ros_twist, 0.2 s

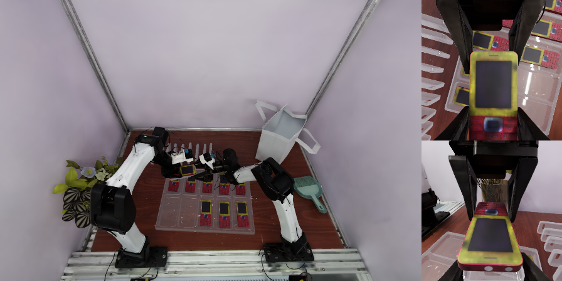R 322 102 151, -19 98 -1, 98 19 -1, 54. L 308 163 180, 4 -47 -88, -98 -17 4, 52. Camera -127 56 903, 65 -5 -76, -4 -100 3

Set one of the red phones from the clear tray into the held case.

right_twist: {linear: {x: -0.001, y: -0.002, z: 0.001}, angular: {x: 0.01, y: -0.01, z: 0.01}}
right_gripper: {position: 0.013}
left_twist: {linear: {x: 0.002, y: -0.001, z: -0.025}, angular: {x: 0.00, y: 0.00, z: 0.00}}
left_gripper: {position: 0.011}
